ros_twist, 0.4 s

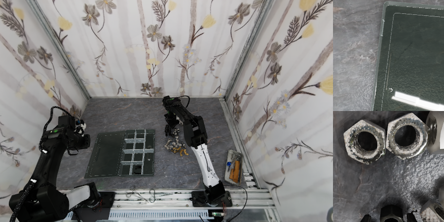R 453 -108 21, 3 1 -100, -88 -48 -3, 32. L 238 365 162, 32 5 -95, 16 -99 0, 20. Camera -130 -74 887, 64 0 -77, -1 -100 0

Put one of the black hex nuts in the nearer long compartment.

right_twist: {linear: {x: 0.000, y: 0.001, z: 0.000}, angular: {x: 0.00, y: 0.00, z: 0.00}}
right_gripper: {position: 0.032}
left_twist: {linear: {x: 0.000, y: 0.000, z: 0.000}, angular: {x: 0.00, y: 0.00, z: 0.00}}
left_gripper: {position: 0.020}
